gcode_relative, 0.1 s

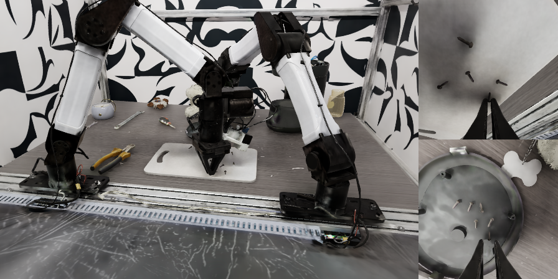R 424 -31 28, 22 13 -97, 54 -84 1, 16. L 116 -33 20, 0 1 -100, -83 -56 0, 4. Camera -550 -138 393, 91 15 -39, 16 -99 0

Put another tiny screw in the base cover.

T1 G91 G1 X-0.6 Y-0.1 Z2.6 A0.0 B0.0 C0.0 S16.4
T2 G91 G1 X2.8 Y2.6 Z9.1 A0.0 B-0.1 C0.4 S0.0
